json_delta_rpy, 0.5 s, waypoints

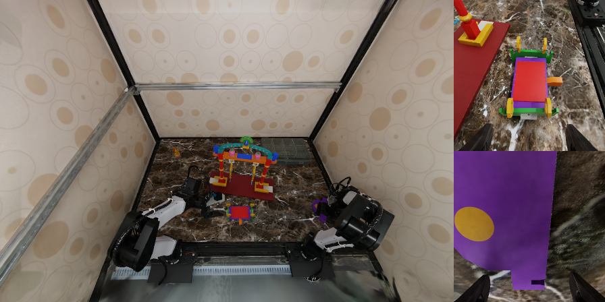R 149 -444 18, -1 2 -100, -49 -87 -1, 74. L 188 95 95, 0 -83 -56, -100 -1 1, 68. Camera -126 71 897, 65 -2 -76, -2 -100 0

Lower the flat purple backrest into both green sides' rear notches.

{"right": {"position": {"x": 1.2, "y": 0.2, "z": -5.5}, "rotation": {"roll": -0.4, "pitch": -0.3, "yaw": 0.3}, "grip": 0.82}, "left": {"position": {"x": -0.1, "y": 0.0, "z": -0.1}, "grip": 0.75}}
